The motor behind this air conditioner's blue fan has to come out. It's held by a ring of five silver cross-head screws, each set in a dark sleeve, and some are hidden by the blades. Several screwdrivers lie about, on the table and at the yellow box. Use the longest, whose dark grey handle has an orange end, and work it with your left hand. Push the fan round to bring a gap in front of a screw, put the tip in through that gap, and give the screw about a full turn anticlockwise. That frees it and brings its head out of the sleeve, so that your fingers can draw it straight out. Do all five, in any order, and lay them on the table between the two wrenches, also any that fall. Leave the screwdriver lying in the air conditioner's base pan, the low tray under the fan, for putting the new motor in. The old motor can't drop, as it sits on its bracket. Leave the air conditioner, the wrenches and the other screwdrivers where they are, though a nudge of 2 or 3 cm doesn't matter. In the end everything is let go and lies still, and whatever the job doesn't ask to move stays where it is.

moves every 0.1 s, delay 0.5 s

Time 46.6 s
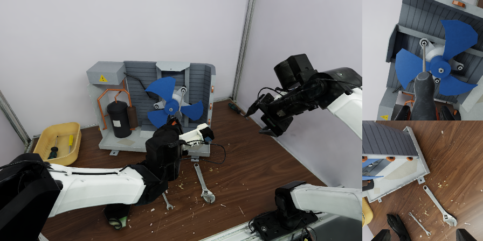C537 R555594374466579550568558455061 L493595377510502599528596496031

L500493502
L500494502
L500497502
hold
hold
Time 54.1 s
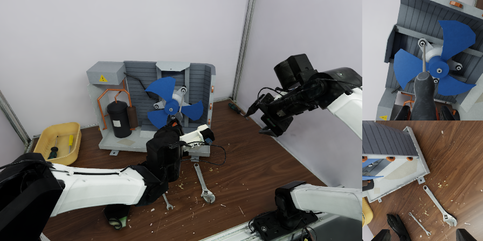C537 R555594374466579550568558455061 L493595377510502599528596495031

L501500501
L501500502
L501500503
L501500503
L501500504
L501500505
L501500505
L501500505
L502500506
L502500506
L502500506
L503500505
L504500505
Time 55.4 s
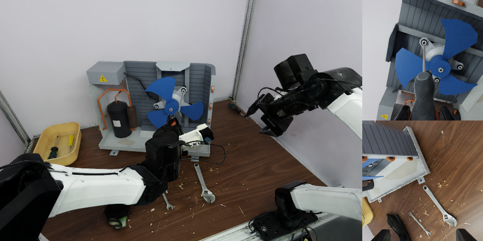C537 R555594374466579550568558455061 L492595377510502600528596496031

L505499505
L505500506
L504498505
L503497504
L502495502
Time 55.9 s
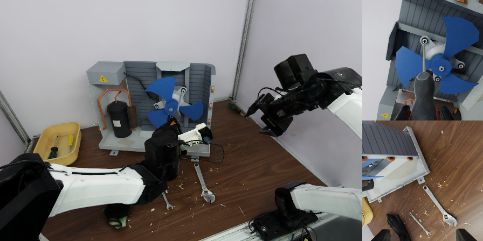C537 R555594374466579550568558455061 L491595378509502600529596496031

L503495502
L503495502
L502496502
L502497502
L501499502
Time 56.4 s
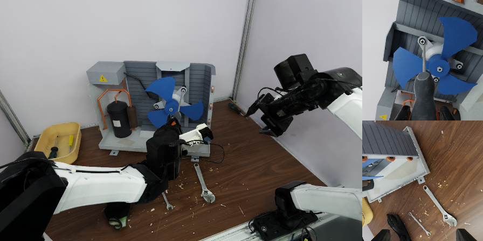C537 R555594374466579550568558455061 L492596379509502600528596495031

hold
hold
hold
hold
hold
L500500501
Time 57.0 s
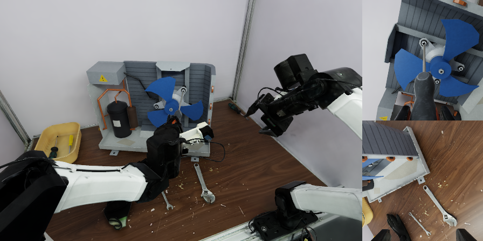C537 R555594374466579550568558455061 L493595379510502600528596496031

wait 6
L500499501
hold
hold
hold
hold
hold
L500500501
hold
L500500501
L501500501
L501500502
L501500503
L500501502
hold
hold
hold
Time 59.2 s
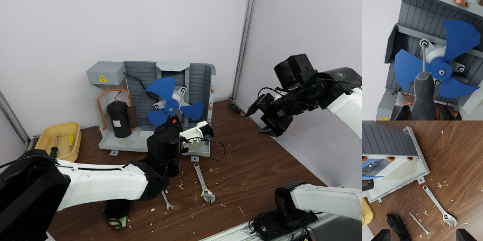C537 R555594374466579550568558455061 L493595380510501600529596496031

L500500501497499476490
L500500502494499453490
L500500502492499435490
L500500501491500425490
L500500501491500421490
L500499501491500418490
L499499501490501418490
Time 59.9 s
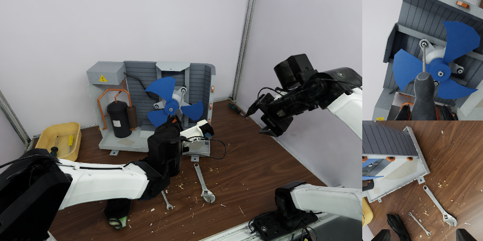C537 R555594374466579550568558455061 L493595381510502600538592495031

L499499501490501417490
L499499501490501417490
L499499501490501417490
L498499501491502417490
L498499502491502417490
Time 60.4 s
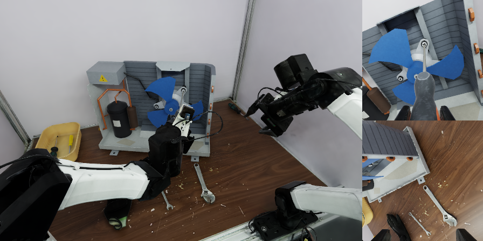C537 R555594374466579550568558455061 L493595380510502599596527489031

L498499501491502417490
L498500501491502416490
L497500501492502416490
L497500501492502416490
L497501499495502443490
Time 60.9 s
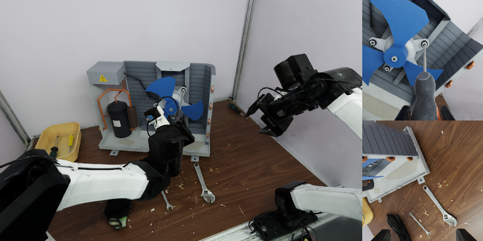C537 R555594374466579550568558455061 L494595380512502599574433493031

L497501498497502470490
L496501494499502488490
L496501491500502495490
L495501490
L495501487
